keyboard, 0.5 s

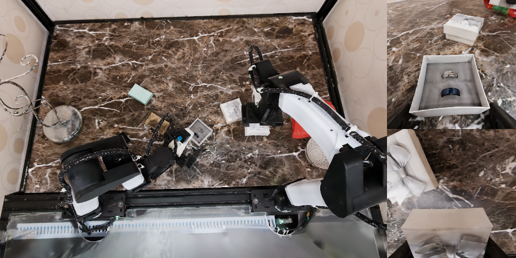R 198 719 248, 0 100 -1, 100 0 0, 76. L -20 795 208, 65 41 64, 70 -1 -71, 93. Camera 811, -1 95 30, 100 1 0

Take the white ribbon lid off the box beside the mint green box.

R> x3 L> r2
